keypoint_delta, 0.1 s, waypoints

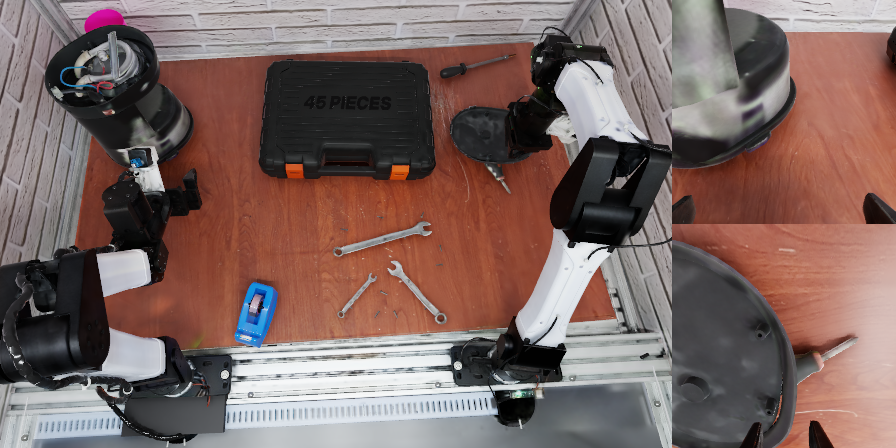R 375 768 458, -1 100 -2, 2 -2 -100, 25. L -335 774 394, -4 42 90, 100 -2 5, 94. Camera 856, 1 94 35, 100 -1 0

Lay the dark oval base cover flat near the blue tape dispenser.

R503524500501499509497500500
